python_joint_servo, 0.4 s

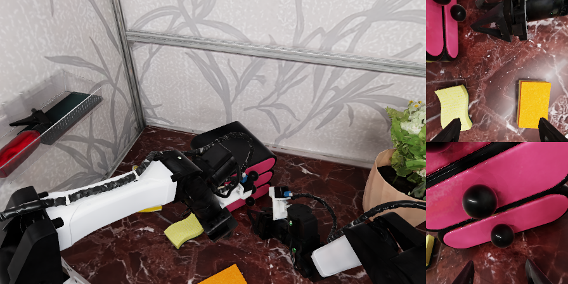R joints 37 125 52 53 -11 18, 402 31 42, 63 70 -35, 60 -72 -36, 52. L joints -33 83 68 -55 4 10, 264 116 160, 25 -25 -94, -70 -72 0, 76. Camera -110 29 760, 72 20 -66, 27 -96 0
right.servo_j([0.639, 2.186, 0.902, 0.917, -0.193, 0.320])
right.gripper.move(0.052)
left.servo_j([-0.579, 1.450, 1.187, -0.954, 0.068, 0.175])
left.gripper.move(0.076)

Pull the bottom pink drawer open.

right.servo_j([0.636, 2.246, 0.986, 0.897, -0.188, 0.320])
